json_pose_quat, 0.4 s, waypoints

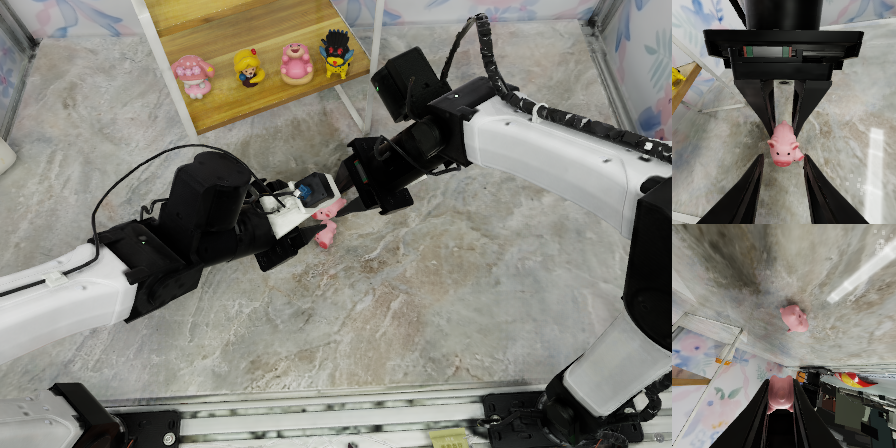R 284 -23 116, -4 66 -75, -89 -37 -27, 22. L 262 17 129, 47 -69 -55, -88 -37 -29, 45. Camera -41 -4 701, 45 -2 -89, -5 -100 0
{"right": {"position": [0.284, -0.023, 0.116], "rotation": [0.291, -0.803, 0.480, 0.200], "gripper": 0.022}, "left": {"position": [0.262, 0.017, 0.129], "rotation": [0.144, 0.693, -0.544, 0.450], "gripper": 0.045}}

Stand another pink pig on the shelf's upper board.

{"right": {"gripper": 0.018}, "left": {"position": [0.270, 0.005, 0.122], "rotation": [0.148, 0.686, -0.545, 0.459], "gripper": 0.040}}
